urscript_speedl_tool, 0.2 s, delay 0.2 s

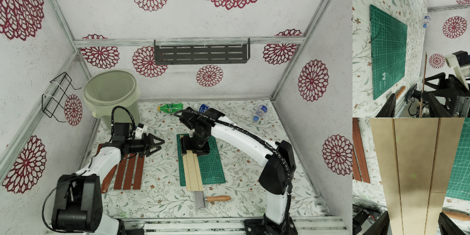R 49 708 386, -24 97 -2, 97 24 8, 67. L -85 704 430, 86 41 29, 40 -91 9, 43. Camera 878, -1 77 64, 100 2 0

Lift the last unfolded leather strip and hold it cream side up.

speedl(in_tool([-0.003, 0.005, 0.000, -0.02, -0.02, 0.02]), a=5) # right
rq_move(89) # right
speedl(in_tool([-0.019, 0.003, 0.075, -0.11, -0.02, 0.00]), a=5) # left
rq_move(140) # left
